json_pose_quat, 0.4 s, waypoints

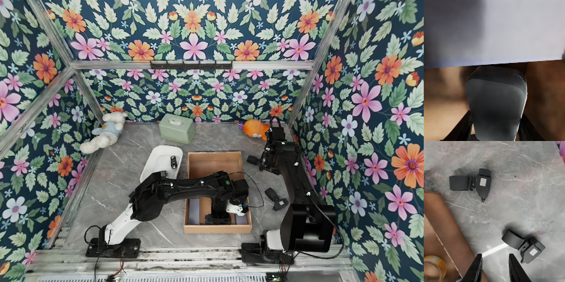R 297 -327 164, 31 -12 -94, -40 -92 -1, 30. L 119 -110 37, -19 2 -98, -98 -6 19, 51. Camera -157 -83 882, 64 1 -77, 3 -100 1
{"right": {"position": [0.297, -0.327, 0.164], "rotation": [0.030, 0.965, -0.201, 0.168], "gripper": 0.030}, "left": {"position": [0.119, -0.110, 0.037], "rotation": [0.058, 0.724, -0.683, -0.078], "gripper": 0.051}}

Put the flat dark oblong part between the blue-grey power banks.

{"right": {"position": [0.310, -0.325, 0.156], "rotation": [0.019, 0.977, -0.129, 0.169], "gripper": 0.031}, "left": {"position": [0.123, -0.110, 0.046], "rotation": [0.055, 0.727, -0.681, -0.075], "gripper": 0.062}}
